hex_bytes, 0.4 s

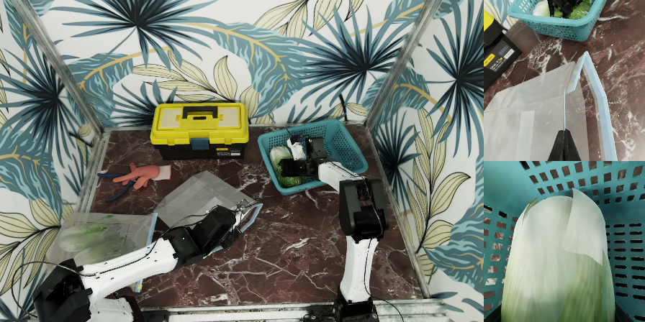R 171 951 614, -47 75 47, 88 35 32, 71. L -23 833 356, 38 65 65, 67 30 -68, 1. Camera 996, 0 83 56, 100 -1 0

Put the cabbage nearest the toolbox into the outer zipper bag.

8058037FE80E7F78086A080F7F47FB80880B804FFF
